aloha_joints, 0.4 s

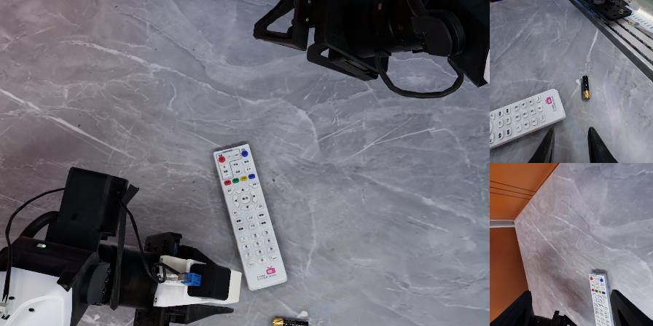R joints 7 105 85 -35 -32 41, 450 -157 182, 42 59 -69, -21 -68 -71, 75. L joints -31 113 64 -29 56 78, 239 -3 59, -32 -77 -55, -91 41 -4, 34. Camera 150 -3 768, 30 -10 -95, -32 -95 0
[-0.540, 1.966, 1.118, -0.511, 0.975, 1.353, 0.37, 0.128, 1.828, 1.487, -0.612, -0.552, 0.709, 0.81]

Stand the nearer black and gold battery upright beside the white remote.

[-0.582, 2.011, 1.131, -0.544, 1.046, 1.399, 0.37, 0.128, 1.828, 1.487, -0.612, -0.552, 0.709, 0.82]
